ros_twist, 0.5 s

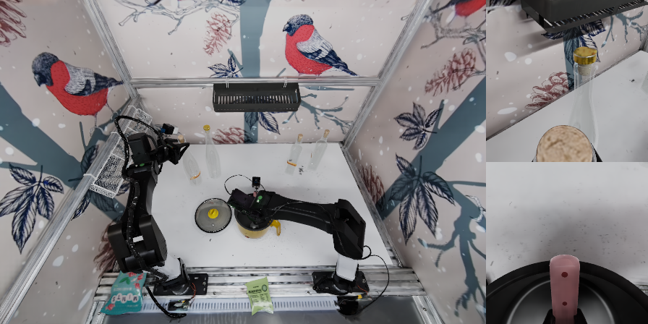R 278 13 120, 61 -7 -79, -9 -100 2, 14. L 448 302 311, 78 -58 -25, -61 -79 -5, 28. Camera -125 70 879, 64 -1 -77, -1 -100 0

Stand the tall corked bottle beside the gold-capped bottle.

right_twist: {linear: {x: 0.000, y: -0.001, z: -0.001}, angular: {x: 0.00, y: 0.01, z: 0.00}}
right_gripper: {position: 0.000}
left_twist: {linear: {x: 0.000, y: -0.002, z: 0.000}, angular: {x: 0.00, y: 0.00, z: 0.00}}
left_gripper: {position: 0.000}
